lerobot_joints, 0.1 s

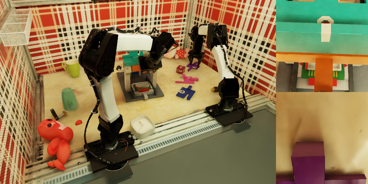R joints -19 147 131 -76 0 41, 459 -459 19, -4 1 -100, -87 -50 3, 48. L joints -66 84 69 -46 -39 -49, 238 35 201, 72 -9 -69, -13 -99 -1, 30. Camera -517 394 640, 75 -32 -58, -39 -92 0
{"right_j1.pos": -18.6, "right_j2.pos": 146.5, "right_j3.pos": 130.9, "right_j4.pos": -76.4, "right_j5.pos": -0.1, "right_j6.pos": 41.1, "right_grip.pos": 52, "left_j1.pos": -66.2, "left_j2.pos": 84.2, "left_j3.pos": 68.6, "left_j4.pos": -45.9, "left_j5.pos": -39.1, "left_j6.pos": -48.7, "left_grip.pos": 32}

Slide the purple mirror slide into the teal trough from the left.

{"right_j1.pos": -18.6, "right_j2.pos": 145.6, "right_j3.pos": 129.9, "right_j4.pos": -74.4, "right_j5.pos": -0.4, "right_j6.pos": 41.1, "right_grip.pos": 52, "left_j1.pos": -66.2, "left_j2.pos": 84.2, "left_j3.pos": 68.6, "left_j4.pos": -45.9, "left_j5.pos": -39.1, "left_j6.pos": -48.7, "left_grip.pos": 32}
